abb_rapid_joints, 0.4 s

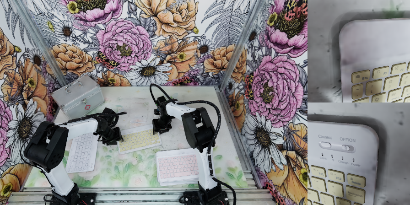R joints 24 122 88 -52 -20 10, 350 -90 20, -9 32 -94, 22 -92 -33, 40. L joints -22 102 58 -34 16 -38, 295 132 20, 6 -33 -94, 23 -91 34, 40. Camera -147 -66 877, 65 0 -76, -1 -100 0
T_ROB_R: MoveAbsJ [23.7,122.4,87.6,-52.3,-19.8,10.0], vmax, fine, tool0;
T_ROB_R: g_MoveTo 39.6;
T_ROB_L: MoveAbsJ [-22.0,102.0,57.8,-34.3,16.3,-38.5], vmax, fine, tool0;
T_ROB_L: g_MoveTo 40.1;

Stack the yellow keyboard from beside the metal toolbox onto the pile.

T_ROB_R: MoveAbsJ [24.5,123.0,88.3,-52.8,-19.7,10.7], vmax, fine, tool0;
T_ROB_R: g_MoveTo 39.7;
T_ROB_L: MoveAbsJ [-22.7,102.6,58.6,-34.0,15.9,-39.1], vmax, fine, tool0;
T_ROB_L: g_MoveTo 40.4;
